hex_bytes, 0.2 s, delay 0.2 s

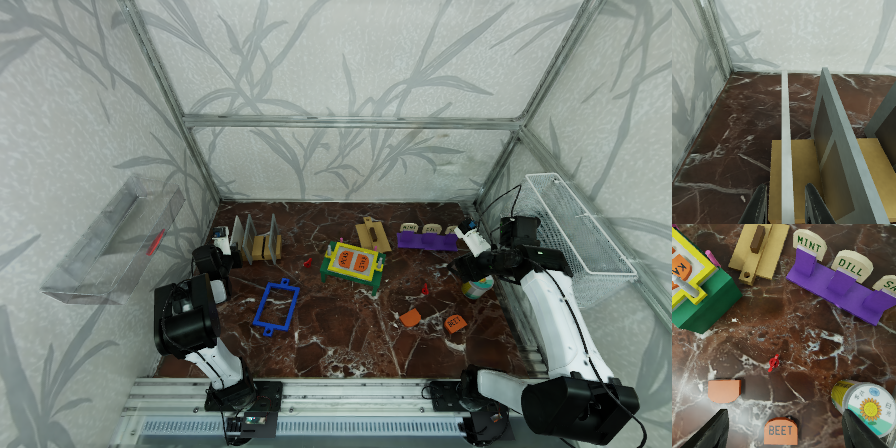R 355 654 406, -25 82 51, 90 0 44, 72. L -354 777 547, -6 36 93, 100 2 6, 24. Camera 886, 1 77 64, 100 -1 0

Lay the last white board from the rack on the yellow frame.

8008008008008008003D58078027FE8007FF7F4BE9
